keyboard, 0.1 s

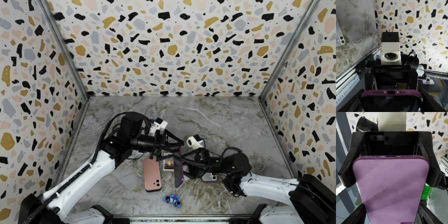R 52 596 285, -97 -25 -7, -25 97 -1, 71. L 39 592 339, 97 26 -2, 26 -97 1, 71. Camera 889, 1 76 65, 100 -1 0

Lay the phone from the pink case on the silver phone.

R> f1 x18 L> r3 x13
